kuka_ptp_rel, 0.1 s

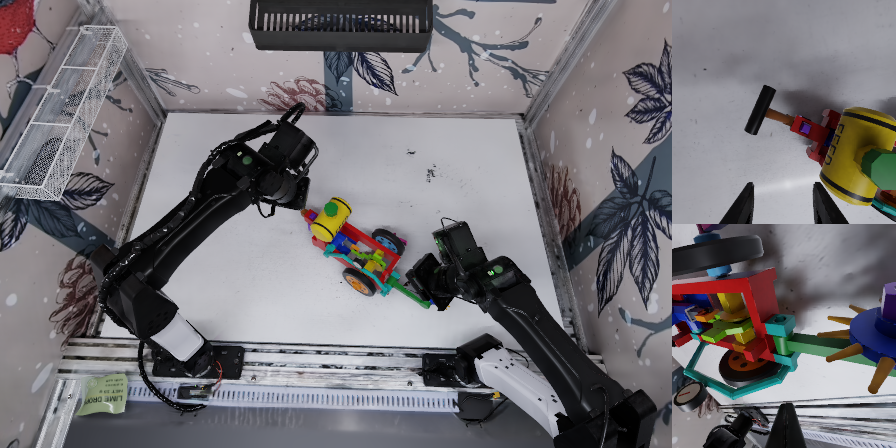R joints 27 53 41 -55 -19 73, 158 -162 120, 19 47 -86, -63 -62 -47, 0. L joints -37 96 97 -69 -10 -24, 320 97 216, 41 -7 -91, -19 -98 0, 37. Camera -100 -22 908, 45 3 -89, 4 -100 -1

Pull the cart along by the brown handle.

L: PTP_REL {A1 -0.41, A2 -0.65, A3 -1.95, A4 1.55, A5 -1.42, A6 1.70}
L: GRIP(34.9)
